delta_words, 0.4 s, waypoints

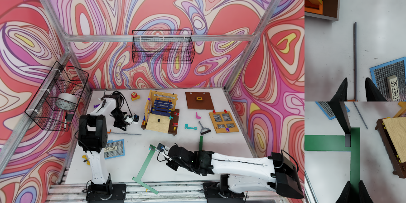R 66 774 272, -51 73 46, 48 -21 85, 14. L -178 829 463, 23 96 -13, -6 -12 -99, 26. Camera 905, 0 77 63, 100 1 0

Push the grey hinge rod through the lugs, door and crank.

R right 7 down 6 away 17 tipnear 5 cw 23 tipleft 2 close 14 L right 0 tipaway 0 close 1
